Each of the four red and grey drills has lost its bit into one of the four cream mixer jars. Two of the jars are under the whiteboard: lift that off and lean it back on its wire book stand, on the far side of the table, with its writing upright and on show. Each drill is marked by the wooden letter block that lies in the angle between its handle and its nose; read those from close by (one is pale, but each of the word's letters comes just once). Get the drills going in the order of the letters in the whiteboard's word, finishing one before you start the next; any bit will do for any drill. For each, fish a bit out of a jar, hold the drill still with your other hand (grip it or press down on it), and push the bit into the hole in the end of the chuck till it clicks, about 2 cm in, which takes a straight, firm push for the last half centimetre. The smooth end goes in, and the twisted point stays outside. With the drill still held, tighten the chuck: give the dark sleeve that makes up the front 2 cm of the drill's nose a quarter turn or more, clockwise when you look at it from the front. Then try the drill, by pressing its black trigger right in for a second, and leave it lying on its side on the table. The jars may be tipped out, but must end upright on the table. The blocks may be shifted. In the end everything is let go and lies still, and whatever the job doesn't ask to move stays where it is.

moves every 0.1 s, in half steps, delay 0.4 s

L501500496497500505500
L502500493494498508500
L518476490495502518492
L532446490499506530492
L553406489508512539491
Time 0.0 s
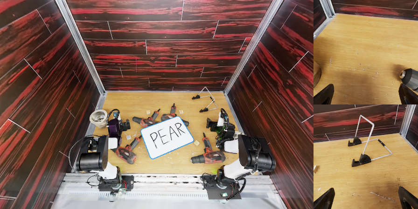C551 R602701382502528596599509495094 L433706380487545588599499515093

L562386489512512544495
L570382484515512548493
L572386477516510550495
L563414467511506547493
L554436464510504543495
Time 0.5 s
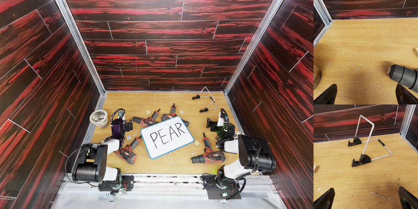C551 R602701382502528596599509495094 L439701378487545589599509510084

L545448465509502541500
L524460478507498529500
L528462474509498527495
L536462469511500528495
L555456462514506529500
